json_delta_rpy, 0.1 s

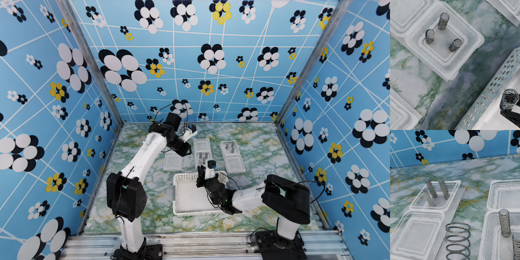R 322 8 132, 94 28 -20, 22 -94 -27, 15. L 380 70 206, 15 -47 -87, -78 -60 19, 35. Camera -74 84 878, 66 -7 -75, -10 -99 1

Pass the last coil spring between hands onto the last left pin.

{"right": {"position": {"x": 1.4, "y": 0.1, "z": 0.2}, "rotation": {"roll": -0.4, "pitch": -1.1, "yaw": 0.6}, "grip": 0.00}, "left": {"position": {"x": -3.4, "y": -1.5, "z": 1.1}, "rotation": {"roll": 0.0, "pitch": 0.5, "yaw": -0.9}}}
